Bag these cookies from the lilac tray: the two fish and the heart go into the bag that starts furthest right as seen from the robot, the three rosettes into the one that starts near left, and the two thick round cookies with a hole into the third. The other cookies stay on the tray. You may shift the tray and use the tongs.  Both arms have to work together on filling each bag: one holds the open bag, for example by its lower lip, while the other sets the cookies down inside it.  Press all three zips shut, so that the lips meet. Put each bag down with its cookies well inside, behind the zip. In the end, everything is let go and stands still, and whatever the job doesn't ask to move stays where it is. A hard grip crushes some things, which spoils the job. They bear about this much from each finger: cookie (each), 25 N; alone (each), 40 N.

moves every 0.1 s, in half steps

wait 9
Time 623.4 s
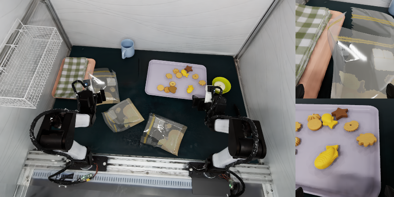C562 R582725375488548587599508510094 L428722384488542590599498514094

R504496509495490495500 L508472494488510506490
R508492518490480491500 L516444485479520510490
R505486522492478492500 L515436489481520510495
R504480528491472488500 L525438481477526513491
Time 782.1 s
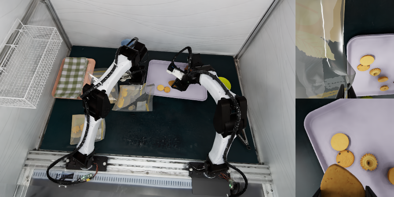C562 R541709387454585527550499587047 L498708382528596499517496598004

R427396416492456506500
R430410410488456506500
R433414409487456505500
R439432406488462506500
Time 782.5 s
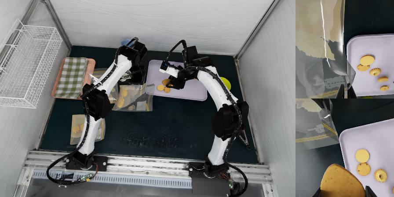C562 R532695379449584518533500595047 L498708382528596499517496598004

R444452403489468504500
R455478408487474503500
R454494414489478502500
R449510417491482504500
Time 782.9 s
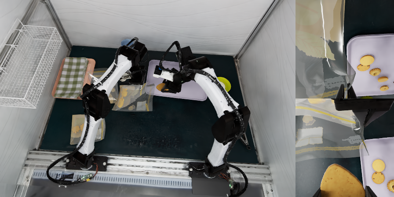C562 R523687365446584508517502598047 L498708382528596499517496598004

R453518428491484502500
R442532456493490503500
R434540485497498505500
R435550496
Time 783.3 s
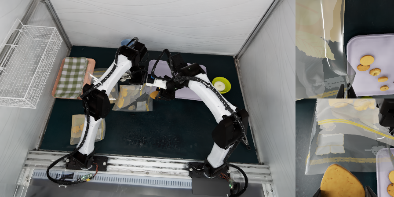C562 R514691357445583503510504599047 L498708382528596499517496598004

R440554503
R446552512
R455552516
R462556514495504497500
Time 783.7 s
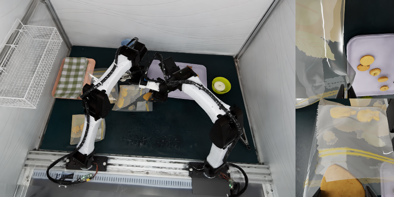C562 R507694357443582503510503599047 L498708382528596499517496598004

R469552509495504495500
R474550506495504495500
R478544507497504497500
R480544508497504497500
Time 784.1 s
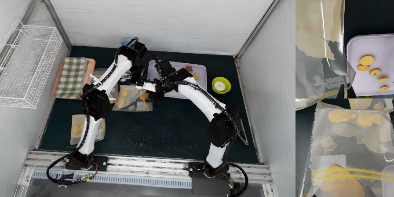C562 R503696358442582504510503599047 L498708382528596499517496598004

R484544507495504495500
R483546504495502495500
R483548502493502494500
R485542503495502495500
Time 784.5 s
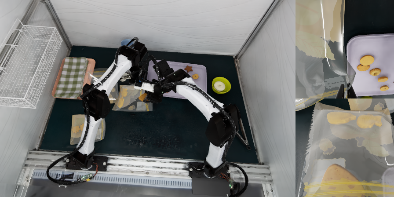C562 R501698358443582504511503599047 L498708382528596499517496598004

R489540504495502495514
R491536504495502495514
R493534503495502495509
R493534503495502495500
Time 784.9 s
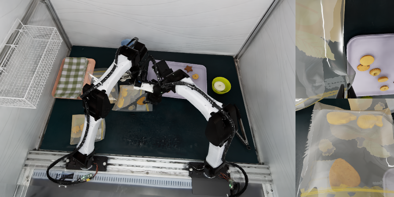C562 R501699358443582504511503599060 L498708382527596499517496598004

R493532503495502497500
R495528503
R498520502
R500510498
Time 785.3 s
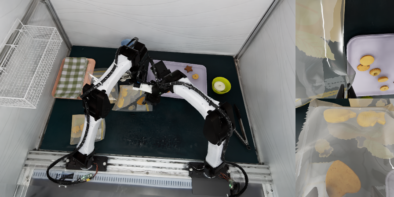C562 R500702359444583502512505599060 L498708382527596499517496598004

R500504498
hold
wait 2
R523480497
R546462494
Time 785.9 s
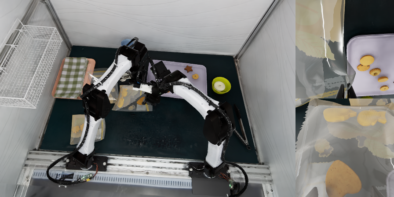C562 R501703359444583502512506599060 L498708382527596499517496598004

R545462494
R560442489
R567426486
R566422482503496505500
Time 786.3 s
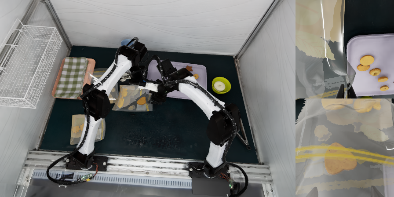C562 R509699359446584502514506599060 L498708382527596499517496598004

R569422495503498505500 L491490502498500489497
R570424506505498505500 L483480502497500477497
R561430510505498507500 L479476501496500472497
R557444527505502507500 L480460499499502467497
